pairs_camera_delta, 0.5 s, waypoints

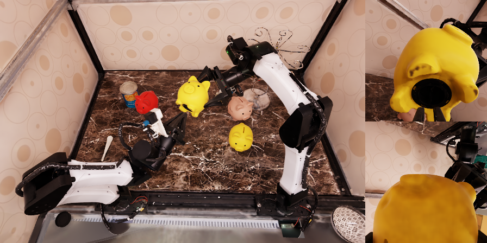R 65 -95 706, -87 46 16, 36 83 -41, 91. L -1 -18 699, 51 -82 25, 62 15 -77, 11. Camera 841, -3 -56 -82

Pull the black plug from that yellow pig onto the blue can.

R: position x=+0 y=+1 z=+1 rotation rx=+0.0 ry=+0.3 rz=-0.2 grip=-10 | L: position x=+15 y=-21 z=+4 rotation rx=+1.9 ry=+1.2 rz=+1.3 grip=-1
